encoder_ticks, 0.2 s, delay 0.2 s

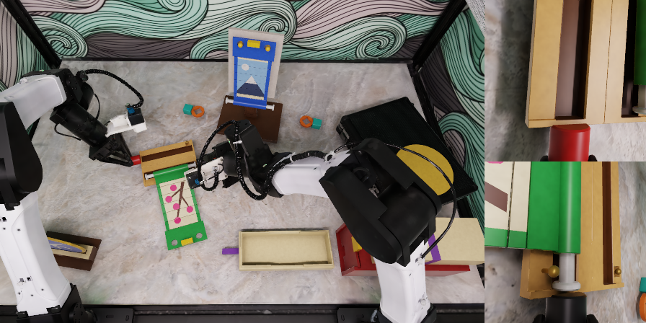R joints 41 123 67 17 -18 -73, 370 77 30, 36 70 -61, 69 24 68, 24. L joints 8 133 100 -75 28 77, 374 274 33, -20 -51 -83, -86 -32 40, 24. Camera 11 -5 708, 47 -1 -88, 0 -100 1
2512,3450,2805,2240,1846,1216,24,2138,3556,3182,1192,2367,2921,24

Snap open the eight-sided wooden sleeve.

2523,3456,2750,2372,1867,1196,0,2147,3633,3263,1081,2398,2942,0
